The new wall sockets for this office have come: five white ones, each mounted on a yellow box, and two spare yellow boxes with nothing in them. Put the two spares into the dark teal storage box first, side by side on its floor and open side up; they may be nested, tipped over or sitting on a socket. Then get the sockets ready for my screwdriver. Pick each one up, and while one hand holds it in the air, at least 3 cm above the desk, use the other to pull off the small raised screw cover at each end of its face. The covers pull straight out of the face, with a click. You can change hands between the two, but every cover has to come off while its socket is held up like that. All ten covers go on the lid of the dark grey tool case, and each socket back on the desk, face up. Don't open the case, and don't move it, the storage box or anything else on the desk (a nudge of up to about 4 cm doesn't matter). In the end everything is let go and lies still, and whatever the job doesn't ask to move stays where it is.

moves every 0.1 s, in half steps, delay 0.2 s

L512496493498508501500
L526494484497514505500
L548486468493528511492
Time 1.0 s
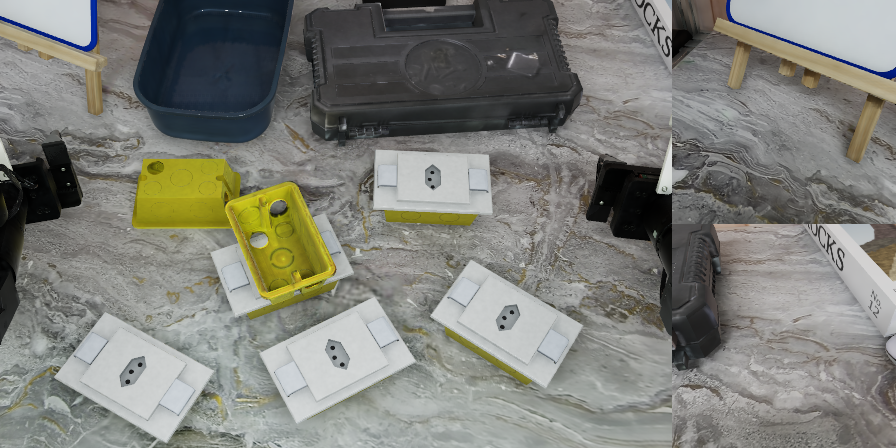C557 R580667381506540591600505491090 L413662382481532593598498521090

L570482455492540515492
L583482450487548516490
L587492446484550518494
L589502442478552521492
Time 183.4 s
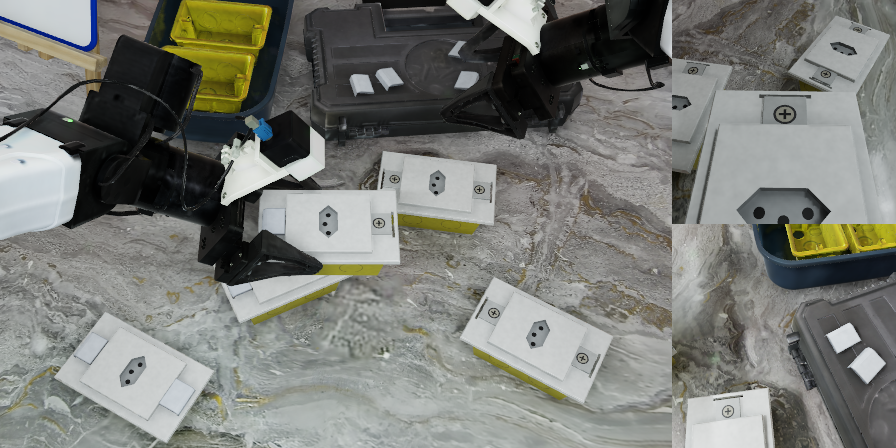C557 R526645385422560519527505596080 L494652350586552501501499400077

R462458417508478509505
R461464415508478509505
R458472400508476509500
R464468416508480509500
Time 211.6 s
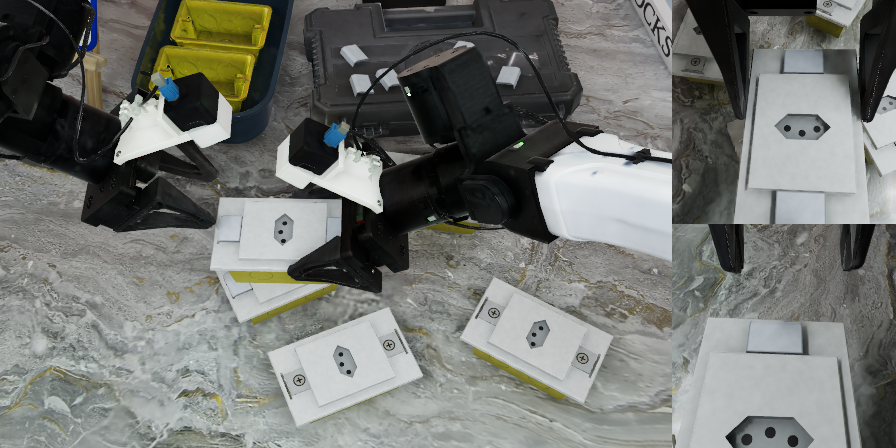C557 R488652348415553500501501600077 L471642351575567502501502400043

R497488500 L501498494
R499494498
hold
hold
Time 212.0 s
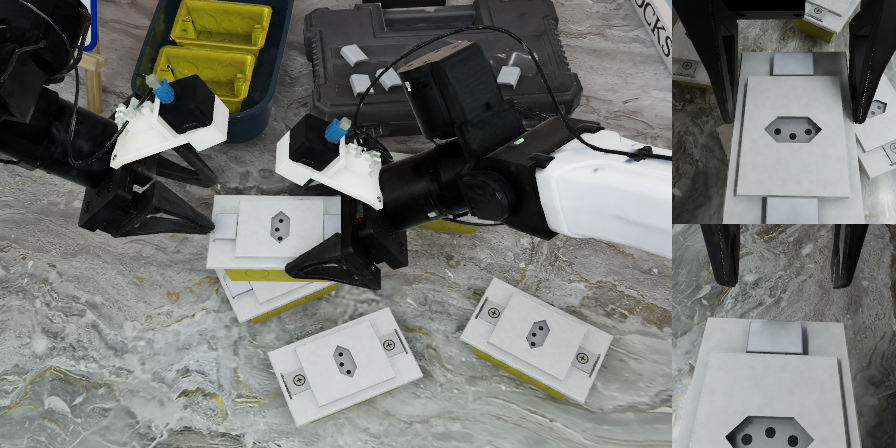C557 R487650348414551499499501600077 L471642349576565500500500400043

hold
L510510500500502497500
L519518497
L519518495
L518520500
L520518502503502497500
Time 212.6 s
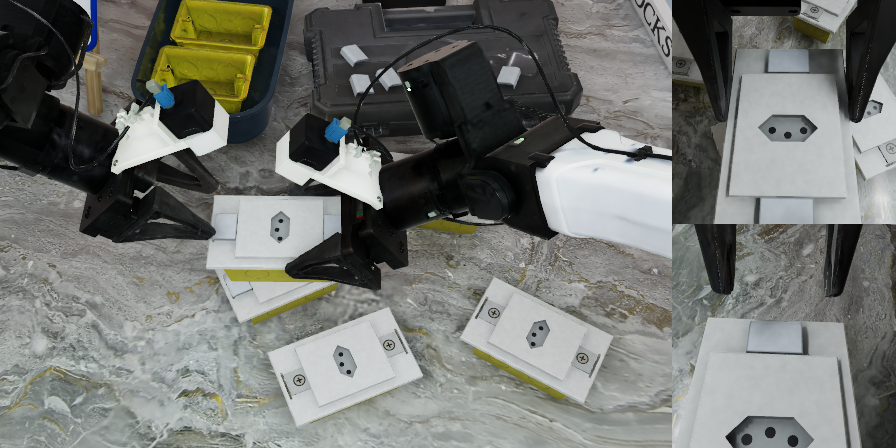C557 R487650348414551498499501600077 L472644348576565499501497400043

L518520503
L517518502
L515518503
L513518503
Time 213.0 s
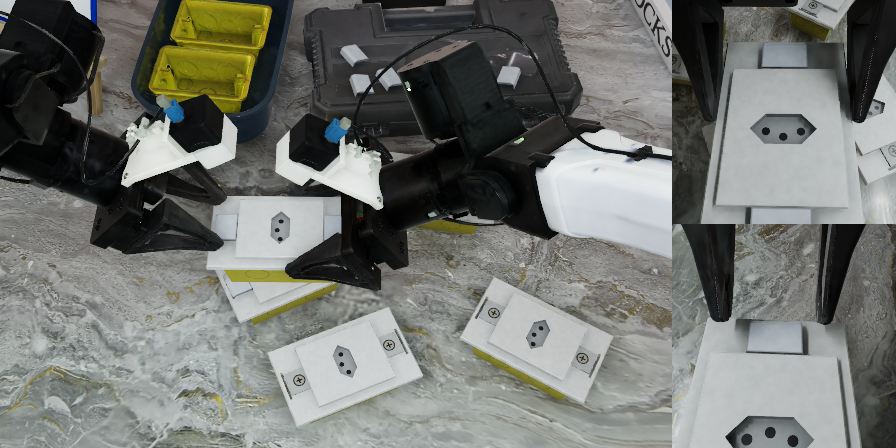C557 R488650348414551498499501600077 L473647348576565499500498400043

L511520504
L511516504
L511514504
R500496503 L508512504
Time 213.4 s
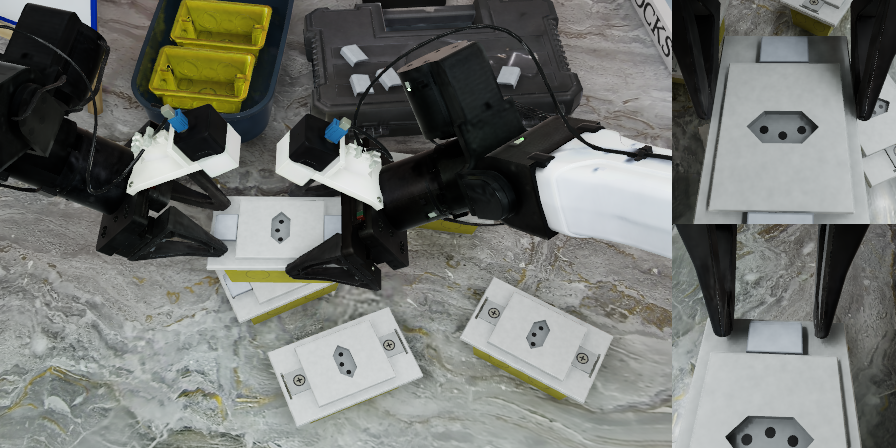C557 R488650348414552498499501600077 L473649348577564499501498400043

L508510501
R498496501 L508510501
R498496501 L508510501
R498496501 L506510501
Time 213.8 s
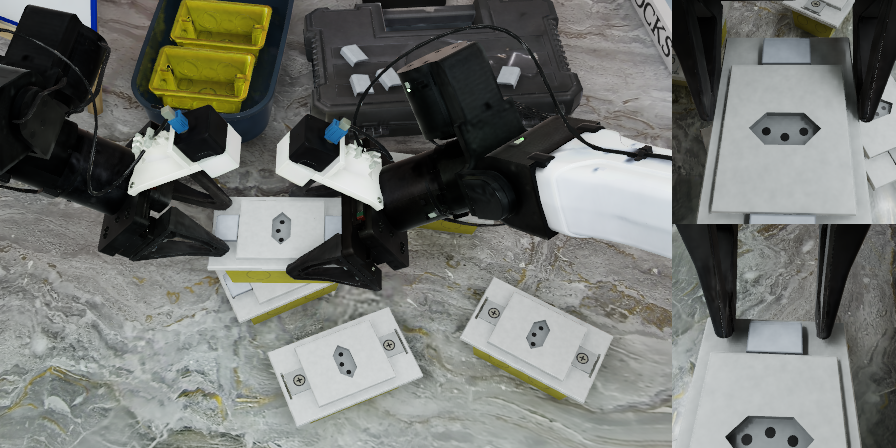C557 R488650348414552499499501600077 L474649348577563500500499400043

R498496501 L501510502
R498496501 L500510503
R498496501 L498510501
R497496500 L498510501
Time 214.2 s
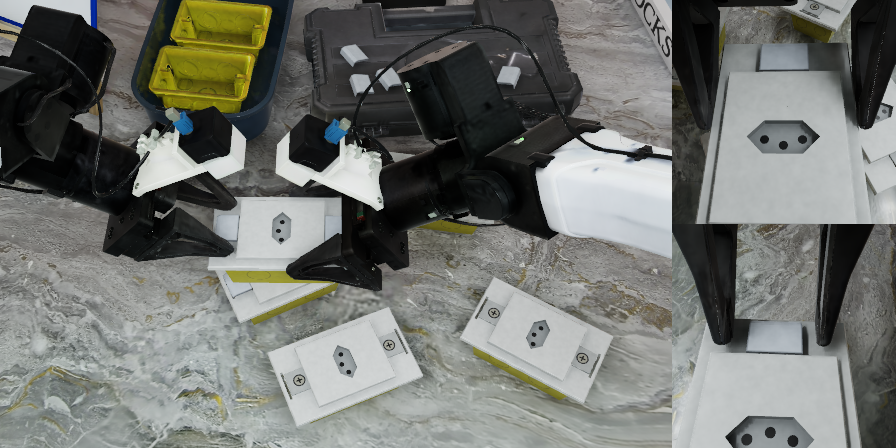C557 R488651348415552499499501600077 L475649348578563500500500400043

R497494500 L498508501
R497494500 L497506500
R497494500 L499506498
R496494498 L497504500
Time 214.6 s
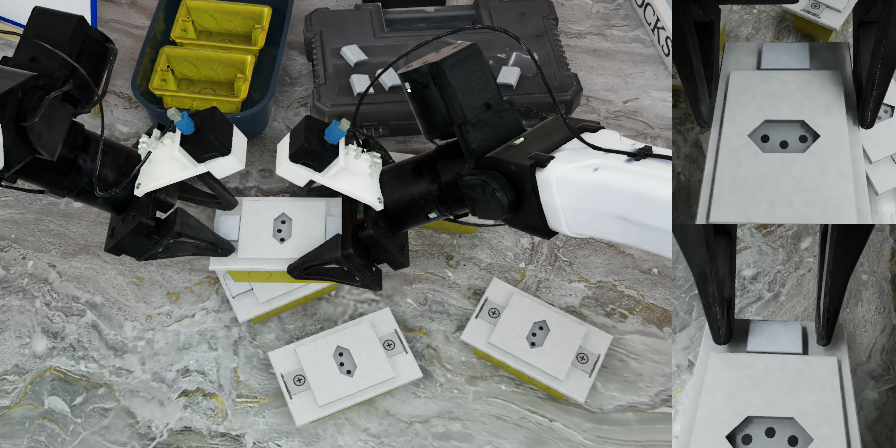C557 R488651348415553499500501600077 L475650348578563499500499400043

R496494498 L497504500
R497494500 L497504500
R497494500 L497504500
R497494500 L497504500
R497494500 L499504498
R497494500 L497504500
R497494500 L497504500
R497494500
R497494500
R497494500 L498502501501500502460
R497494500 L500502500500502500460
R497496500 L498502501500500500475
R497496500 L499502498500500500475
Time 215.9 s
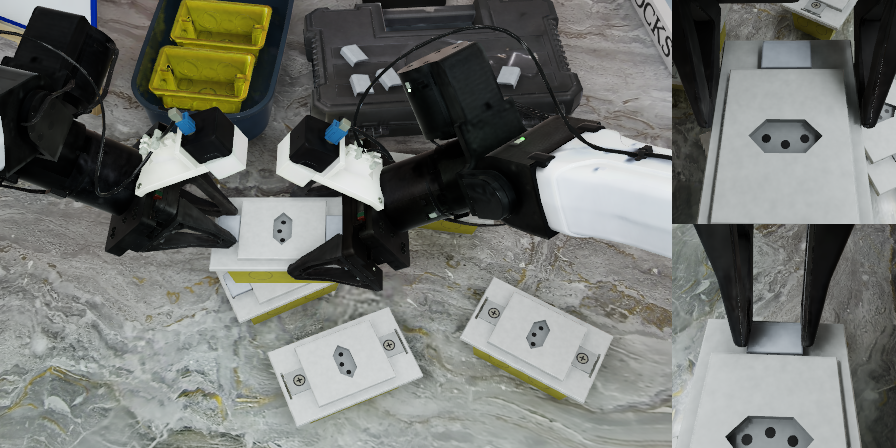C557 R488651348415552499500501600077 L475650349578563499500500400026

R497496500 L499502498500500500475
R498496501 L498494501
R498496501 L500484503498500504490
R498496501 L500476503
L498470501498498507490
L500468500498498507490
R503506497 L502466499497498505490
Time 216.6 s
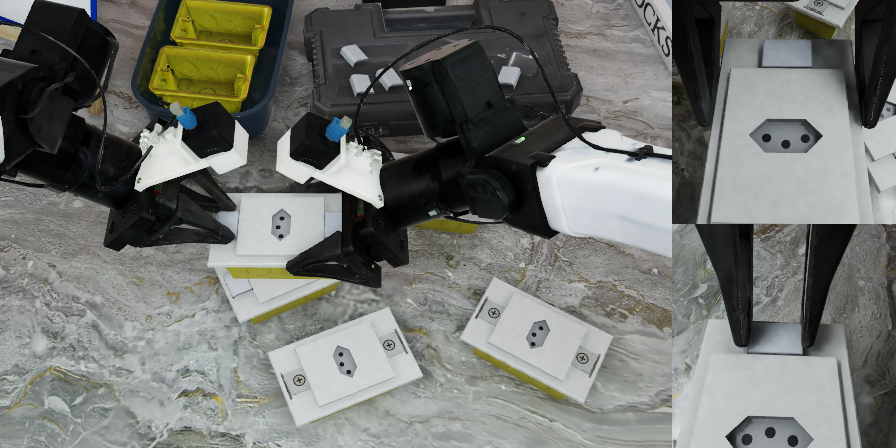C557 R488650349414550500499499600077 L475648349576565500500499400026

R505508496 L502460499
R506512498496502495490 L503456500498498501490
R507514499496504493490 L506452501498496501490
R510518500495504491490 L506448501
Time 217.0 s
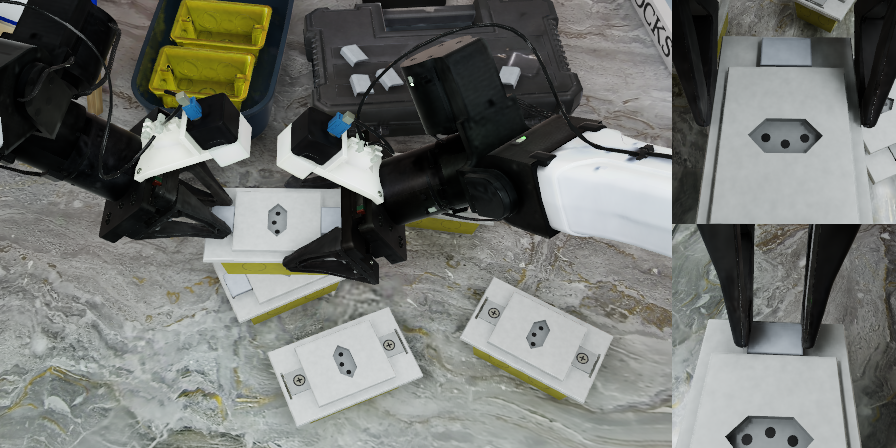C557 R487648349412548499498499600077 L474646349572569499501498400026

R510522500495504488490 L507454502
R510526500495504488490 L507460502501498494490
R512528498495504488490 L508464501501498492490
R512530498495506488490 L507464502501498492490
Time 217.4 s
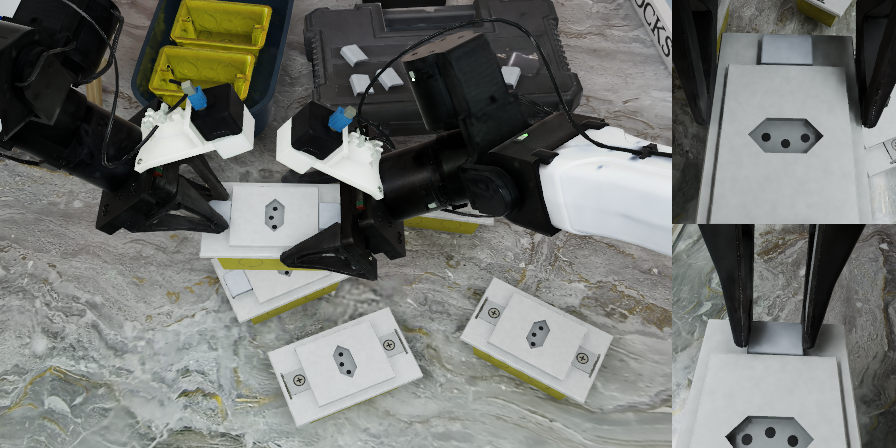C557 R486646349412547498497499600077 L474644349569572499502497400026

R510528500497506490490 L507462502502498490490
R510526500497504490490 L507462502502500490490
R510526500495504491490 L508464504502500490490
R510528500495504491490 L508468504505500491490
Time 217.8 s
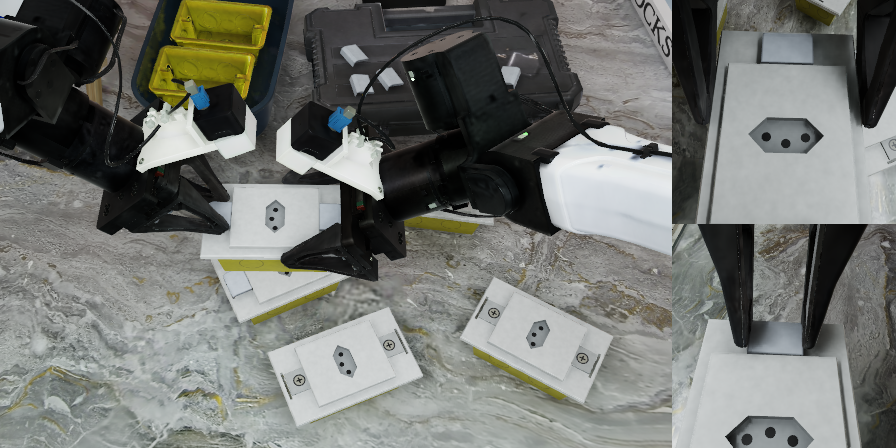C557 R486646348412547498497499600077 L474644349569572498502496400026

R507528499495504491490 L510474502505502491490
R497508500 L506486498502502493490
R490492503501496507490 L503492497
R490486503502496509490 L502494499
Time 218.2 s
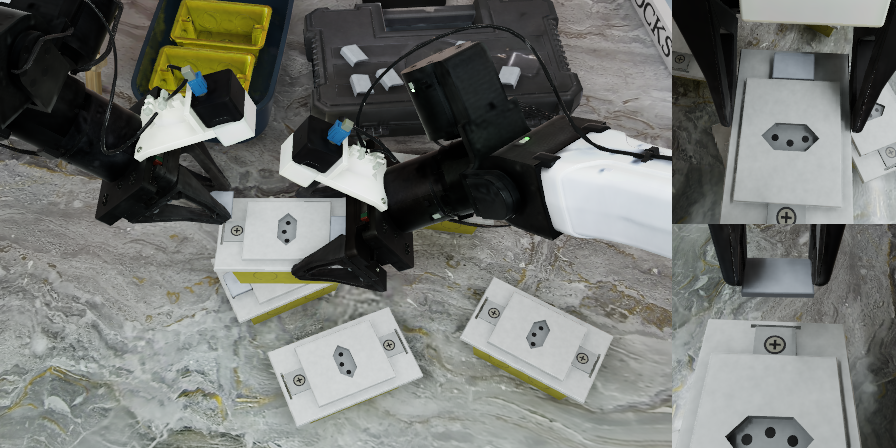C557 R489651348416554500501502600077 L475641349571571499502496400026

R488484502503496510490
R487480500503496510490
R490482500502496509490
R494488499
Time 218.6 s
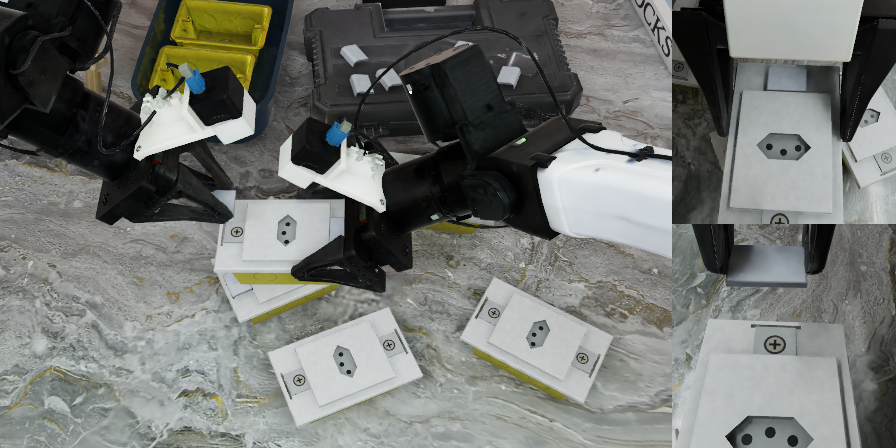C557 R488651348415553500501501600077 L475640349572569499502497400026

R497494500
R497496500
hold
hold
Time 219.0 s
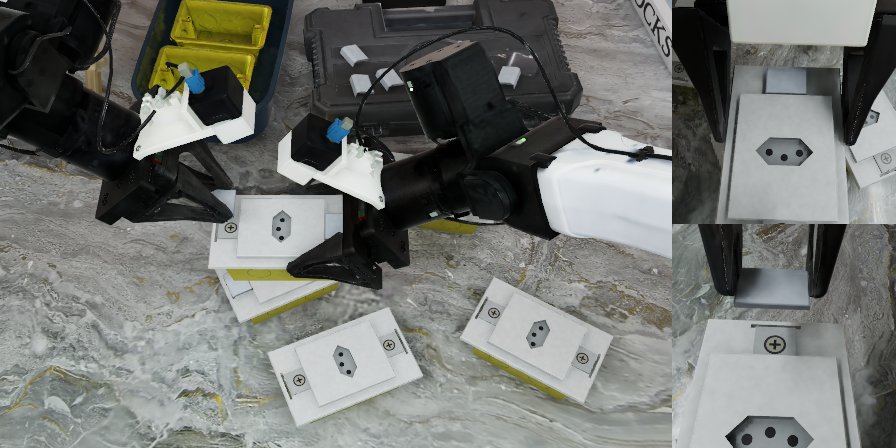C557 R488650348414551499499500600077 L475640349572569499502497400026

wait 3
L509508521500492500490
L520512540500484500490
L534518566502476499490
L542526585500470500490
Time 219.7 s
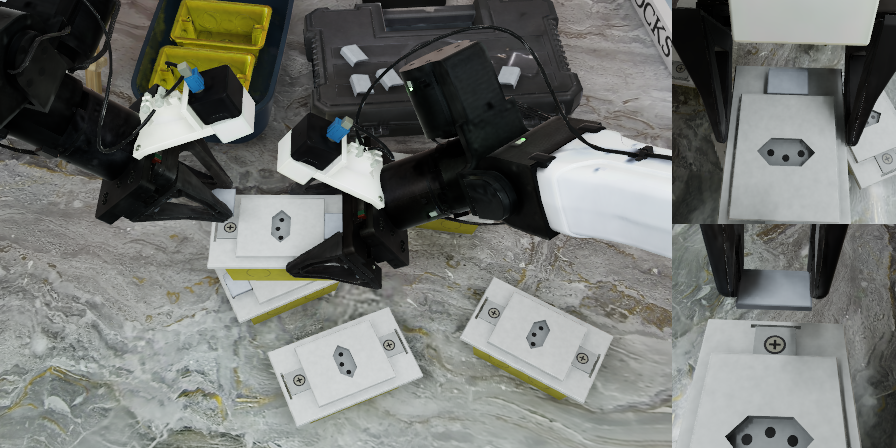C557 R488650348414551499499501600077 L475639350573569501504497400026

L548534595500466503490
L537526576500472503490
L536518582504470502490
L540514589506468501490
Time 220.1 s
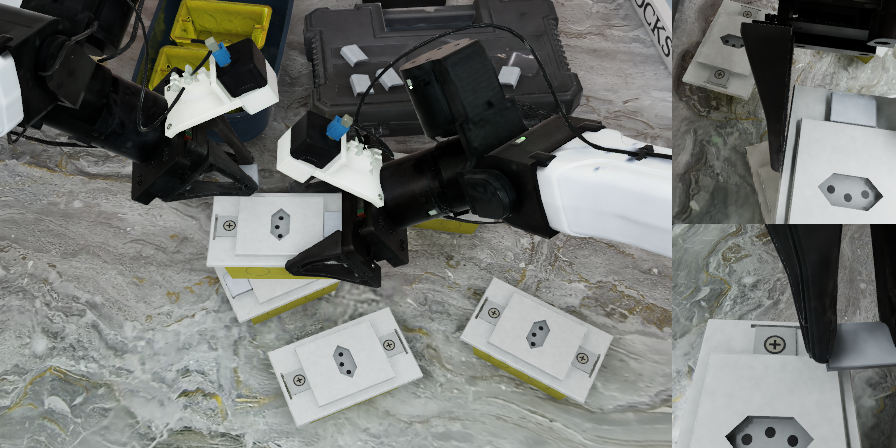C557 R488650348414551499499500600077 L481643360572569508516495401026

L547518601507464502490
L538518580506472501490
L538518580506470501490
L540516589506466501490
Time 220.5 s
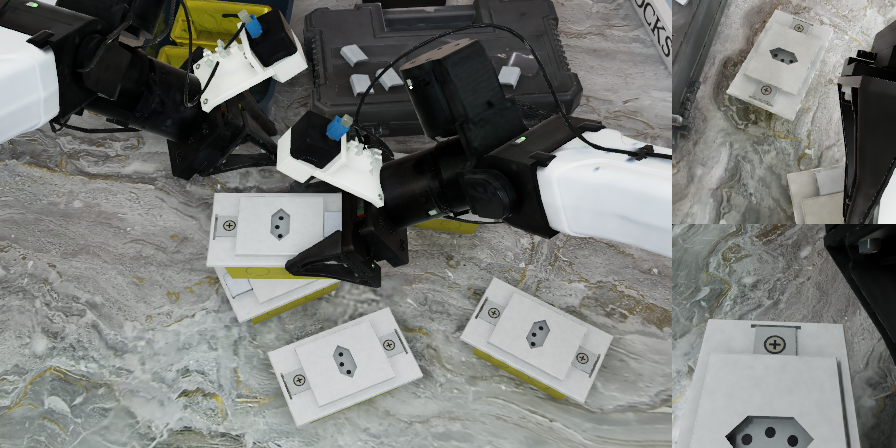C557 R488650348414551499499500600077 L486645370571569518528496404026

L549520603507464502490
L538518580507470502490
L536518582506470501490
L537518586507466499490
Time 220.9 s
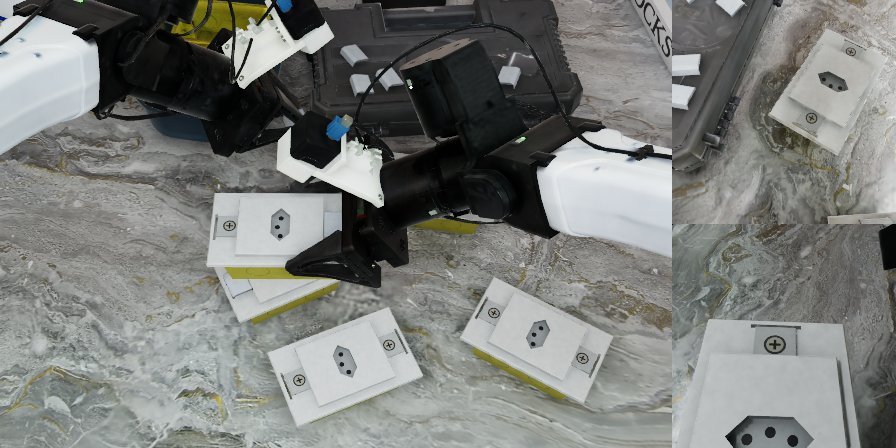C557 R488650348414551499499501600077 L491648380568569527540496409026

L549518603507462499490
L538518577507470499490
L537518579507468499490
L538518583507466499490
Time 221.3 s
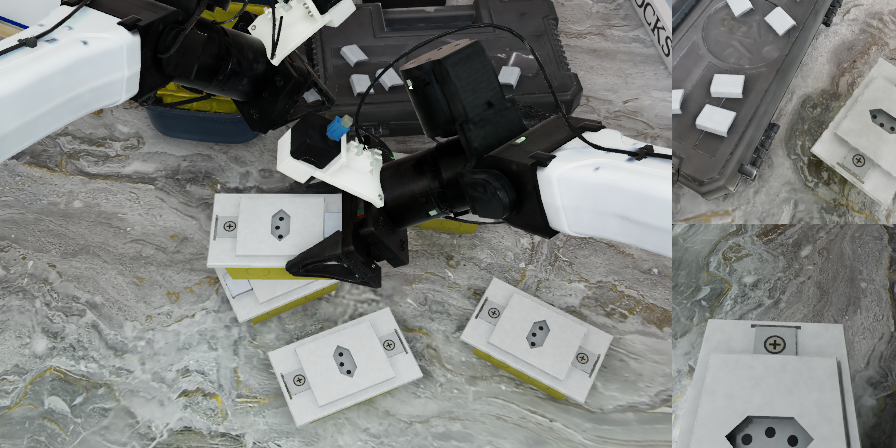C557 R488650348414551499499501600077 L496650390564568536552497414026

L547518601510462500490
L539518579508470501490
L537522576506468501490
L536522582506466501490
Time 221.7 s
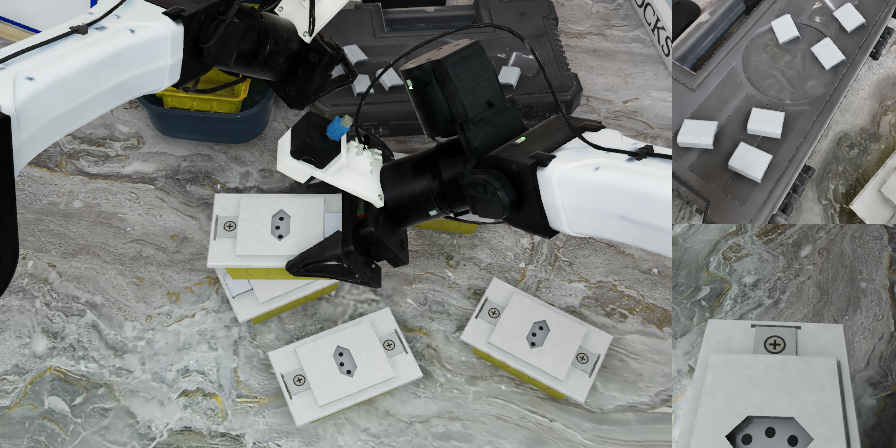C557 R488650348414551499499501600077 L501652401559568544562498422026

L544522596507462499490
L532528567503470500490
L528540562501466502490
L530544564500462503490
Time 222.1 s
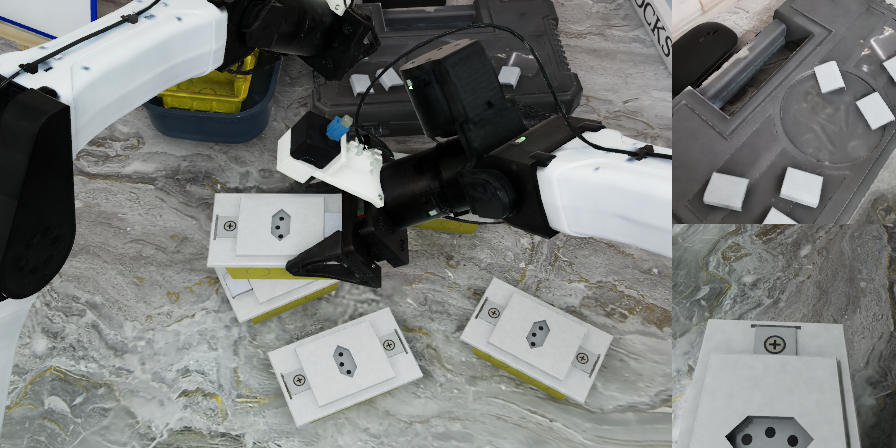C557 R488650348414551499499501600077 L507652413554565553571499430026

L536540574504460502490
L530556558501468502490
L516566538498476504490
L509566529498482504490
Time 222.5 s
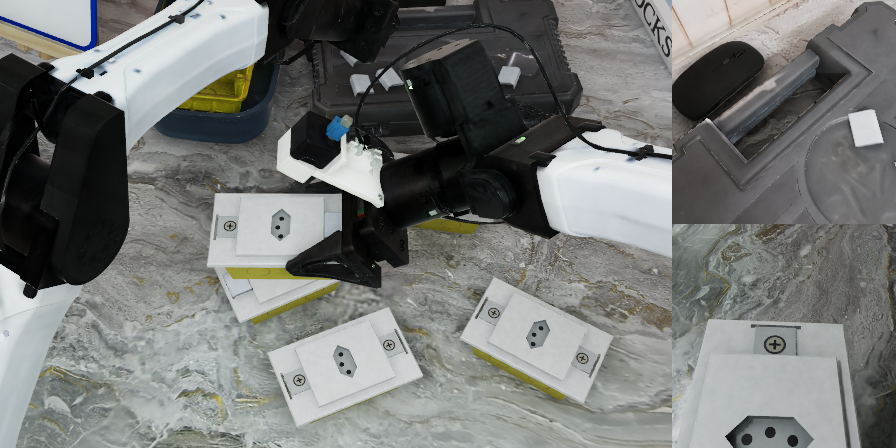C557 R488650348414551499499501600077 L512655422547564560580498440026

L506552526501486504490
L505544519503488503490
L507538515504490502490
L507538512504490502490
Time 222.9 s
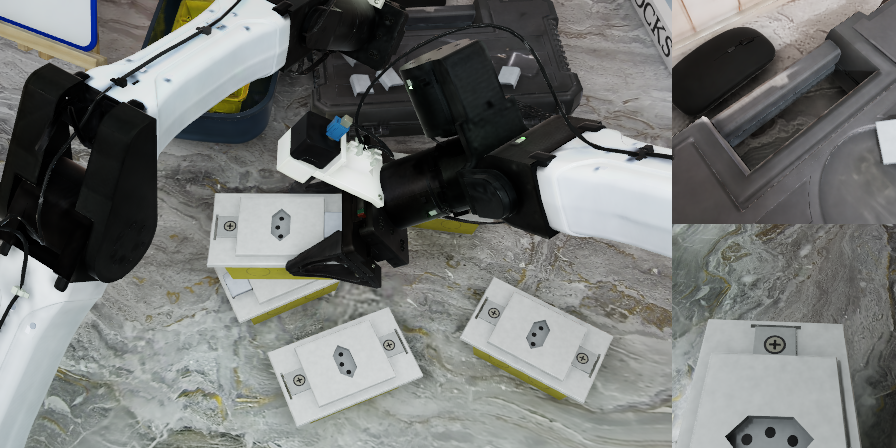C557 R488650348414551499499501600077 L513662424544567560582498443026

L507544512504492502490
L507548512504492502490
L508556509504492502490
L506560508503492503490
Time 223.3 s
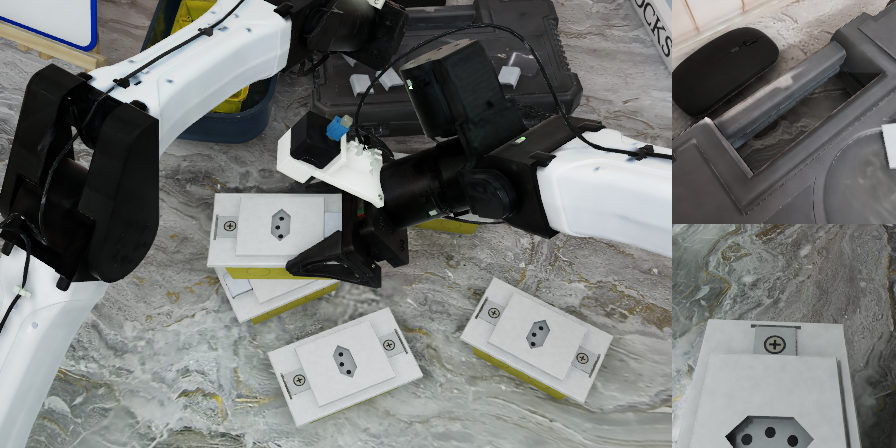C557 R488650348414551499499501600077 L513662424543566562583498444026

L506556508503492503490
L508544509503492503490
L508538509504492502490
L506538508503494500490
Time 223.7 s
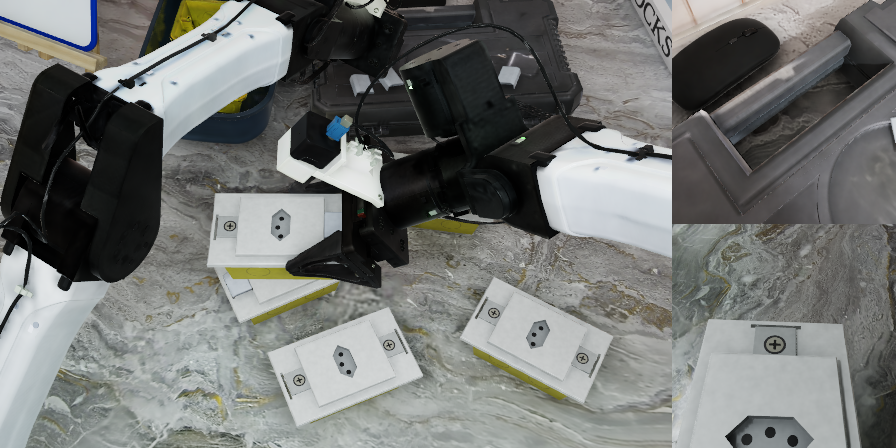C557 R488650348414551499499501600077 L513665424543566561583498444026

L506536508503494500490
L506538508501494502490
L507534505501494502490
L505524503
